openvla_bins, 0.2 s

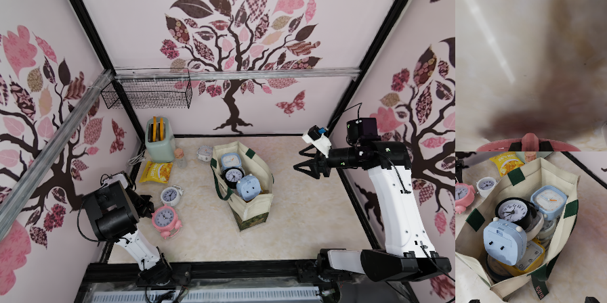R 242 29 641, -73 9 68, 49 -62 61, 70. L -339 286 865, 35 69 64, 26 -72 64, 12. Camera 891, -1 -64 -77

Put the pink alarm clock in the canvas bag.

128 128 128 128 128 128 196 136 104 101 137 133 133 0
